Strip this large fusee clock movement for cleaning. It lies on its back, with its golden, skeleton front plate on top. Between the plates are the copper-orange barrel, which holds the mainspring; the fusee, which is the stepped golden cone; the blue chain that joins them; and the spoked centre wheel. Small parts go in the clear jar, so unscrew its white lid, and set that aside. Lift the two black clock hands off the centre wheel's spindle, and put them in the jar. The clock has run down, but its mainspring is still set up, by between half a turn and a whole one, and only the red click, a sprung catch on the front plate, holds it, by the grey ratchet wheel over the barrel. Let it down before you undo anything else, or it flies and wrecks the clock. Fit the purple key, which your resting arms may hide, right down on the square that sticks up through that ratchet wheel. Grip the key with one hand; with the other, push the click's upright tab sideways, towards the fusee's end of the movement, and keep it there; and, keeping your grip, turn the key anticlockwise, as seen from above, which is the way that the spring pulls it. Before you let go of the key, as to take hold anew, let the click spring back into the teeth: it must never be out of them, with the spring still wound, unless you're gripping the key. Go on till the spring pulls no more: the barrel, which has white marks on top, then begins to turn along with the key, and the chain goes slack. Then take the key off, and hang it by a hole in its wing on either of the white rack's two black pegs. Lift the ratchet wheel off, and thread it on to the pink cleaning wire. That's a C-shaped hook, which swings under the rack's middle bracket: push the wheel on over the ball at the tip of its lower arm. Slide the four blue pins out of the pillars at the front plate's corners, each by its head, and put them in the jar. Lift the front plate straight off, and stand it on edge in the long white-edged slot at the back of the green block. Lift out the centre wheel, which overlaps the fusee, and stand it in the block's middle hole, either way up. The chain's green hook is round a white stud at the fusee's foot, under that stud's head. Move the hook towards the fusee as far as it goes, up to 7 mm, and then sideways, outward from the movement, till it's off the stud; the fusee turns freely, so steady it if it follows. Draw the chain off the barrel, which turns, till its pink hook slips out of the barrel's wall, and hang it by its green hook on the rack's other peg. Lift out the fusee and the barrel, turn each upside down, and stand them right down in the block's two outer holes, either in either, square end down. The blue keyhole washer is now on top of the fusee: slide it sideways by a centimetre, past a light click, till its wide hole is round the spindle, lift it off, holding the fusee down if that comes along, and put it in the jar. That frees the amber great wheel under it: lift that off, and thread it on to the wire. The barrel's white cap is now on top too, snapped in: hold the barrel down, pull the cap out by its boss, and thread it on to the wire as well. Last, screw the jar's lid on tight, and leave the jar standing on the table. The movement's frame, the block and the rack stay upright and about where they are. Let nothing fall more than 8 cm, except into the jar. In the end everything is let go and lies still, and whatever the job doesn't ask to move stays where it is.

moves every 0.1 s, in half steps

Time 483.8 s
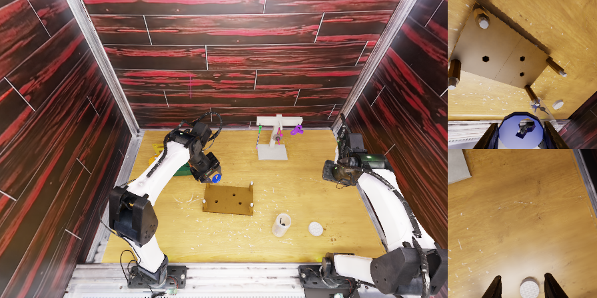C551 R600670354513590542595501468040 L494675353543590501577463552039

L567490462482490486490
L569494461480488487490
L581496456475488487490
L568498463479492489490
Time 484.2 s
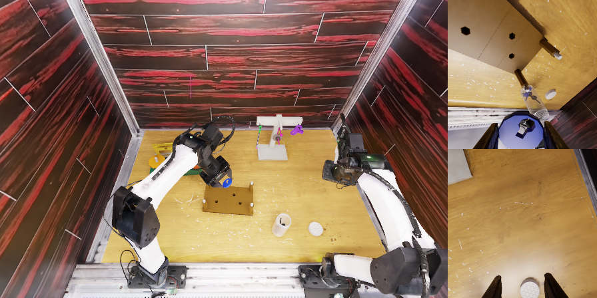C551 R600671354513590542595501468040 L504673347548588495573463557039

L569504466476492490490
L573506468476490490490
L586506463471490490490
L573500468478494491490
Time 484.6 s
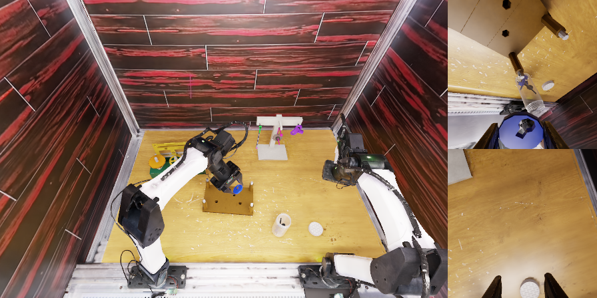C551 R600671354513590542595501468040 L514675342551585487570467563039

L572500469477492493490
L575502469475490492490
L590504461472492493490
L573504468477494493490
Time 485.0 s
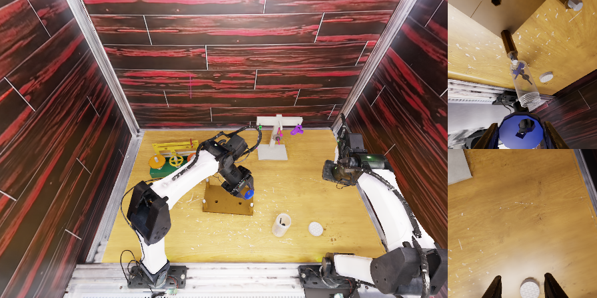C551 R600671354513590542595501468040 L524676337554582480568472568039

L573506468476494494490
L574506466473492495490
L588508460469494495490
L570506464474496498490
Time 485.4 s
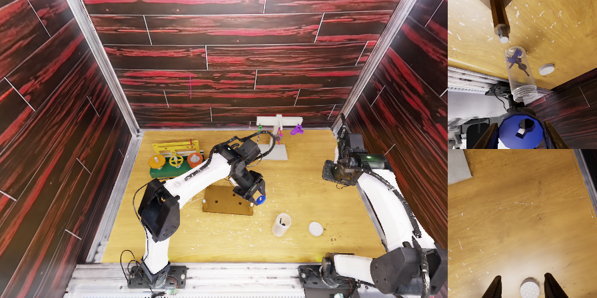C551 R600671354513590542595501468040 L534678332555579473566478572039

L569508461471496499490
L568510463471494499490
L574510461470494501490
L565512461475496501490
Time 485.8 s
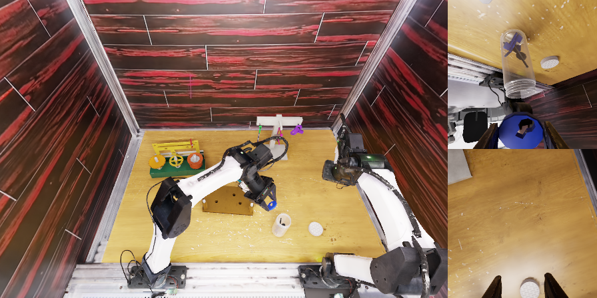C551 R600671354513590542595501468040 L544680328555576465565486574039

L556510466477498502490
L546506472479498501490
L542506474479498501490
L535508475481498502490
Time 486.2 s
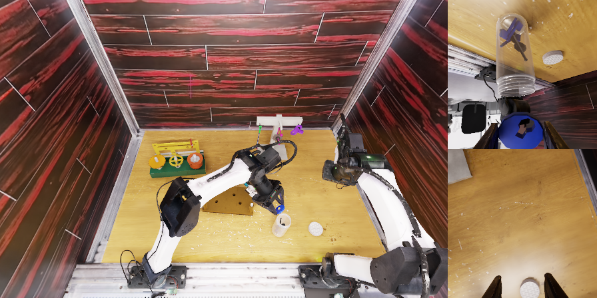C551 R600671354513590542595501468040 L550681325556573461565492576039

L531508475483498503490
L528506476486500502490
L524504479488500501490
L523504481488500501490
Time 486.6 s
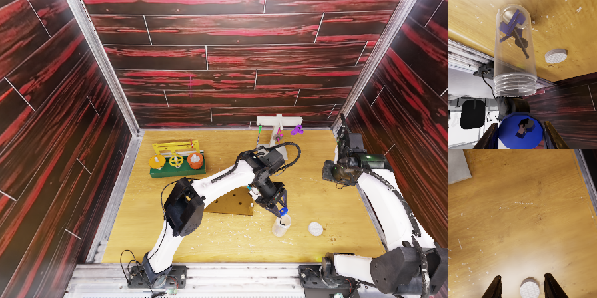C551 R600671354513590542595501468040 L552682324555572459564495577039

L525506481487500503490
L526506480486500502490
L521508481487500503490
L513506480489502503490
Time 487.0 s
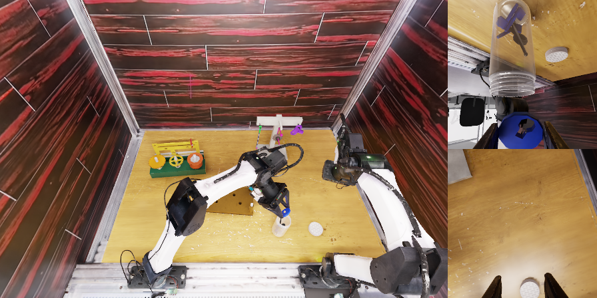C551 R600671354513590542595501468040 L554683323556571457564497577039

L511504483490502502490
L510502485490502502490
L508504484492502503490
L508506484492500503490
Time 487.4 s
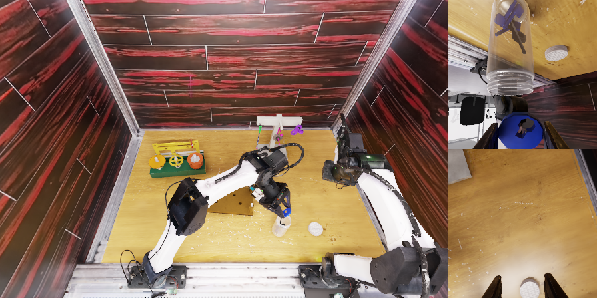C551 R600671354513590542595501468040 L555683323556571456564497577039

L504506484492500503490
L502504487495500502490
L498504495
L498506499
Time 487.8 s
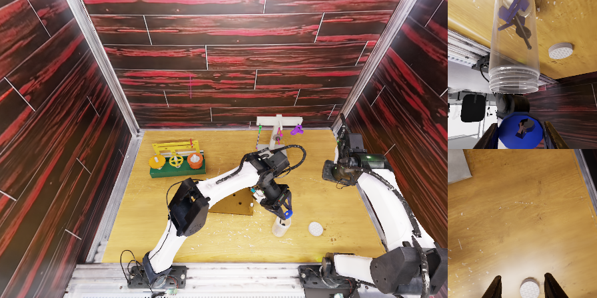C551 R600671354513590542595501468040 L556682321556570455564499577039

L498506499
L498506499
L498504499
L498504499
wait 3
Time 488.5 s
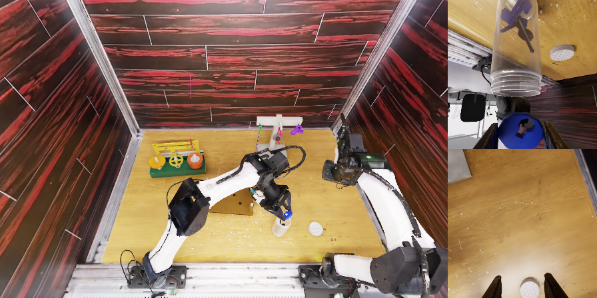C551 R600671354513590542595501468040 L556683321555570454564500577039

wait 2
L500500500
L498500499
L499502497
L497500496
L500496496
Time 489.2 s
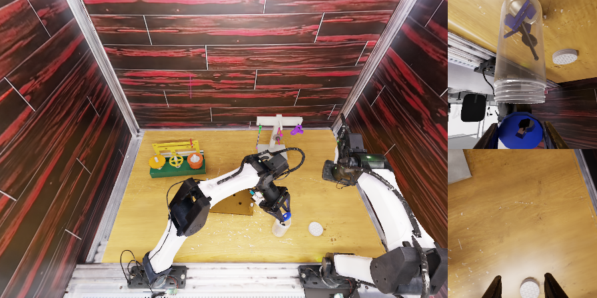C551 R600671354513590542595501468040 L555686320554570453564502577039

L500492496
L501484498
L502482501
L501478503
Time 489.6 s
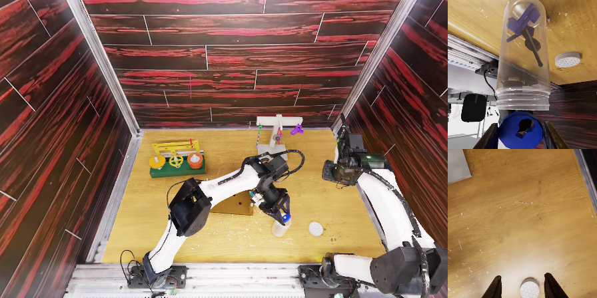C551 R600671354513590542595501468040 L555687320553570453564502577039

L501480503
L501484503
L499488502
L499494502
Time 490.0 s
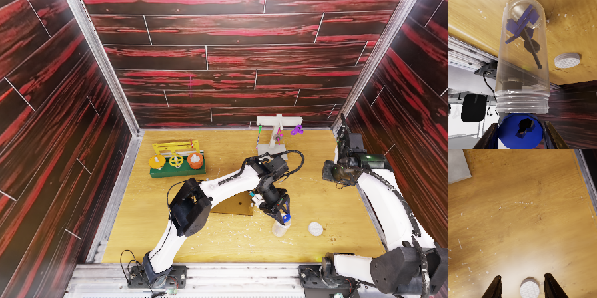C551 R600671354513590542595501468040 L555688320553570453564502577039

L501496503
L501490503
L503488504505500496490
L503490504
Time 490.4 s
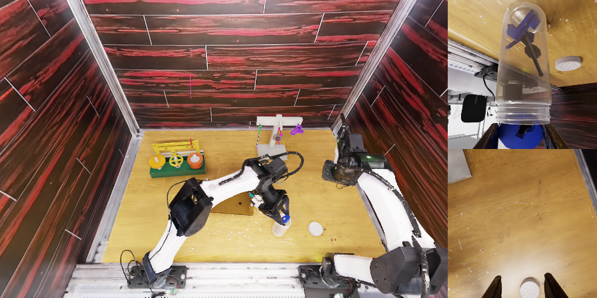C551 R600671354513590542595501468040 L555690320554570453564502577039

L501490503
L501490503
L499490502
L501488503
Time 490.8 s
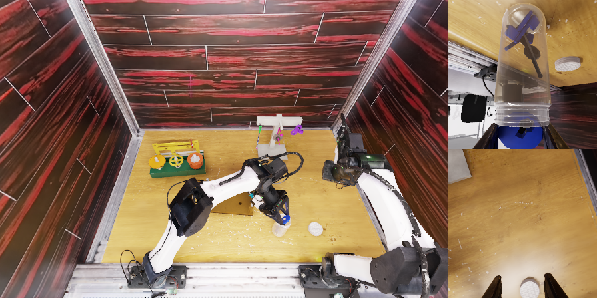C551 R600671354513590542595501468040 L555690320554570453564502577039

L501488503
L499488502
L499488502
L500488500
L499488502
L499490502
L500496500
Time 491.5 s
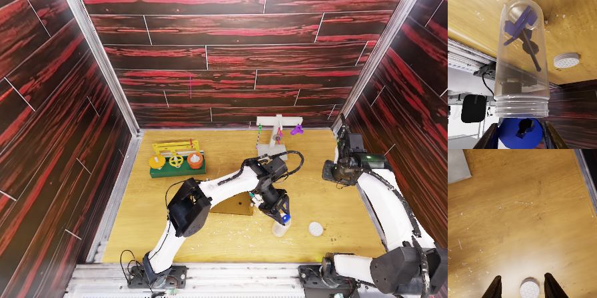C551 R600671354513590542595501468040 L555688320555570454564500577039

hold
hold
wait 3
L500502500500500500515
L500502500500500500515
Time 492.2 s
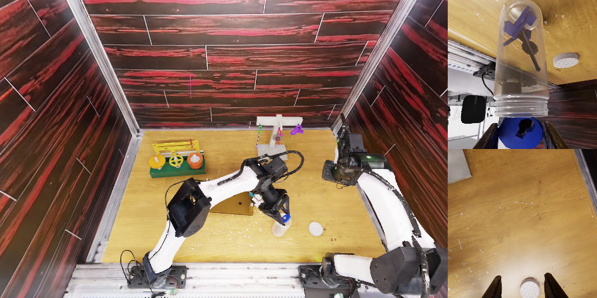C551 R600671354513590542595501468040 L555688320555570454564500577045

L500500500500500500514
hold
hold
hold
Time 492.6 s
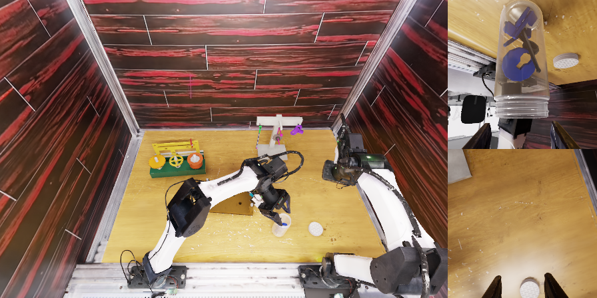C551 R600671354513590542595501468040 L555689320555570454564500577052

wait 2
L500494500
L500488500
L495472506
L487458512503498499500
L465448525508498497500
L442448535512498499500
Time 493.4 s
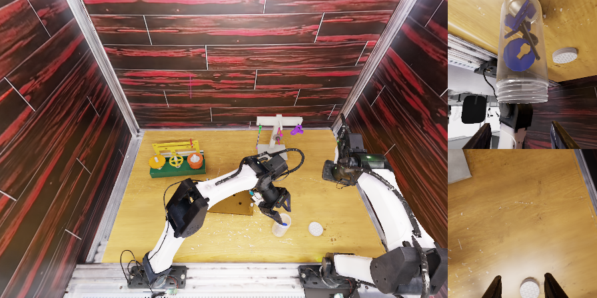C551 R600671354513590542595501468040 L554684320555570455564498576052

L446460535512498499500
L434474541513496500500
L426490539514498503500
L415496544518498505500
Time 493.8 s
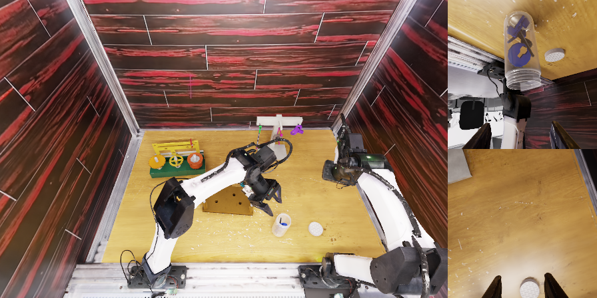C551 R600671354513590542595501468040 L544678326557573462563492578052

L435496539514500503500
L435494539516500504500
L431496539516502504500
L417496543517502506500
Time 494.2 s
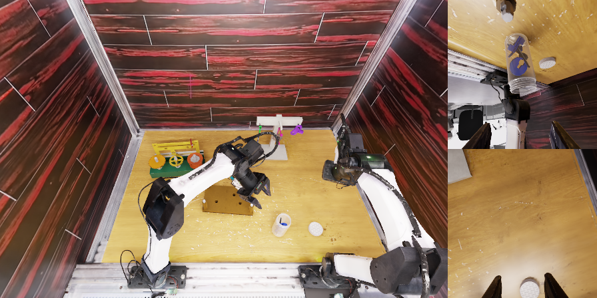C551 R600671354513590542595501468040 L535677332557576469562485577052

L430496536513500505500
L431494534515502506500
L427494532514502507500
L416492540519502507500
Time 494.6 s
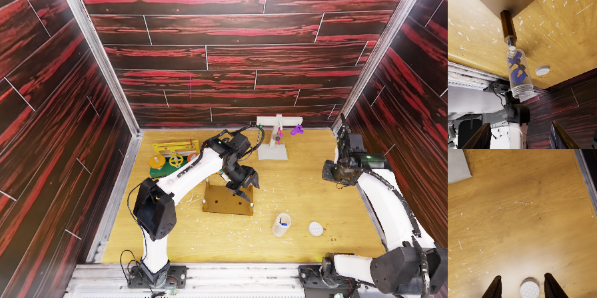C551 R600671354513590542595501468040 L525674338557579476561479576052

L429496533514502507500
L428494531514502507506
L425494531513504509506
L416492538515504510500
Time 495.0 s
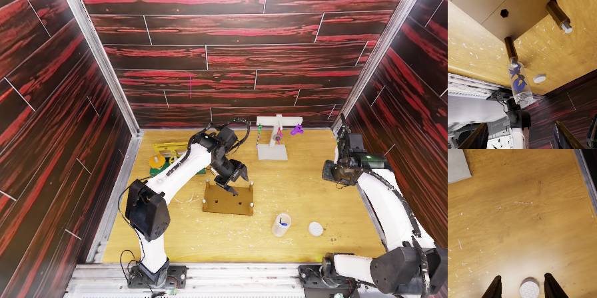C551 R600671354513590542595501468040 L515673344555581482561475575058

L429494533513502509500
L432488532515504510506
L431484534518506509506
L418478541520504510500
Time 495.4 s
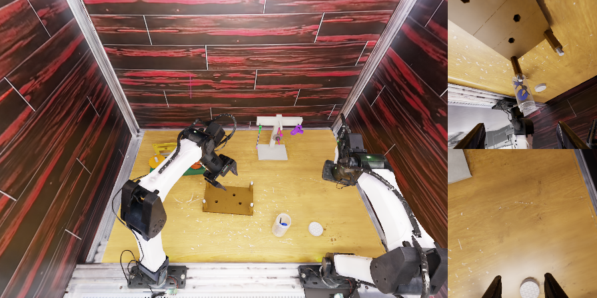C551 R600671354513590542595501468040 L505672349552585487562473573063

L430482536516502508500
L431482534518504509507
L429482533517506511507
L418480541519506512500
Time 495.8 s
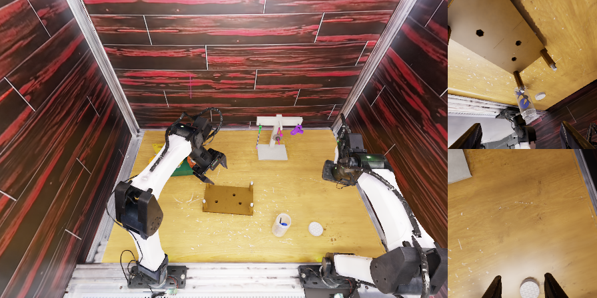C551 R600671354513590542595501468040 L494669355549587495563469571070

L431484534515504510500
L431490534513506514507
L427494532512508515507
L416490542516508517500
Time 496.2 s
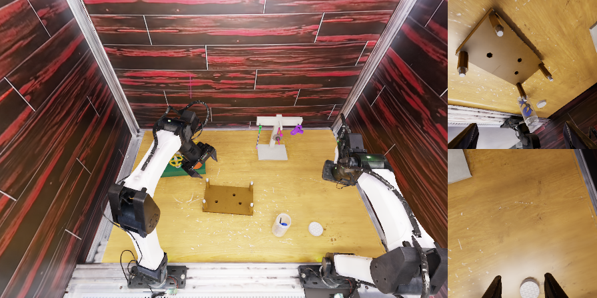C551 R600671354513590542595501468040 L484666360545590502566466567076

L430500536511504514500
L430510536507506517507
L428516540506508519507
L415516547508508520500
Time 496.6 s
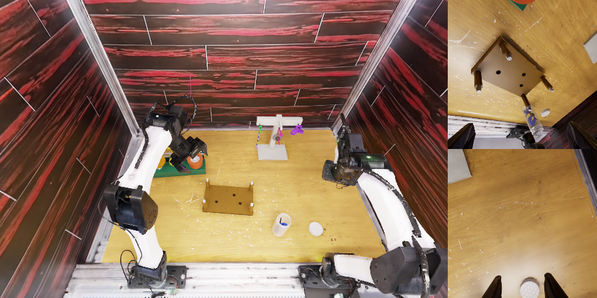C551 R600671354513590542595501468040 L474664365539592508568465564083

L428516540507504517500
L429518538506506519507
L428520540505508521507
L415522548506508523500
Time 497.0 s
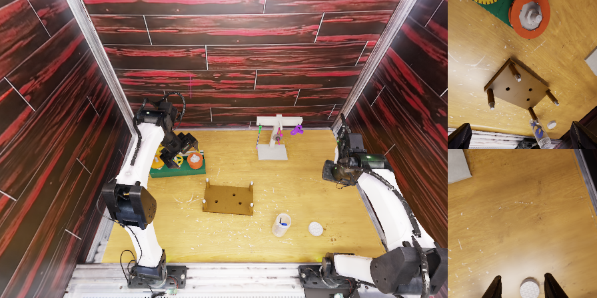C551 R600671354513590542595501468040 L464664371532594513572467561089

L426522539503506520500
L425528536502506521500
L425532538502508523500
L413536547503508524500
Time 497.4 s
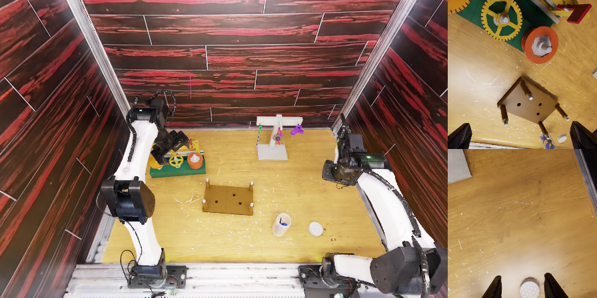C551 R600671354513590542595501468040 L453666375524596515576472559089

L427534541501506521500
L428542540502506521500
L428544544503508524500
L416552549502508526500
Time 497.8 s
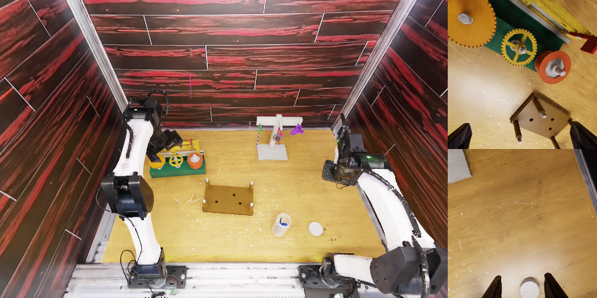C551 R600671354513590542595501468040 L444670380516597517579478557089

L427550541500506522500
L429558542500506522500
L431560543500508522500
L426568543499508524500
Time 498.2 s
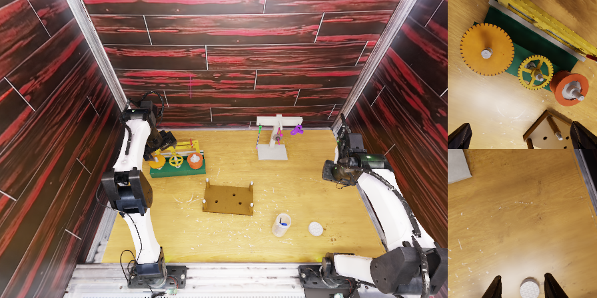C551 R600671354513590542595501468040 L435675385507598518583484554089

L434568536496506521500
L442568529494504520500
L449560525496504516500
L451556525494504515500
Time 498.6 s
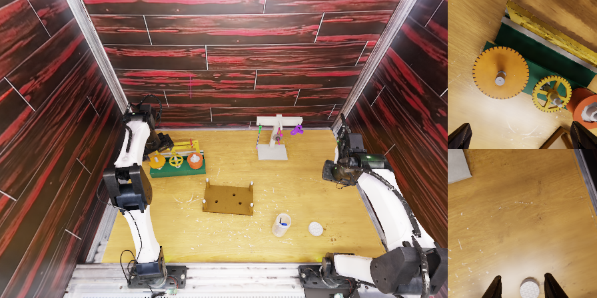C551 R600671354513590542595501468040 L429682388500599517585491552089

L455554522495502513500
L459552519494502512500
L465546516495502511500
L469540513495502509500
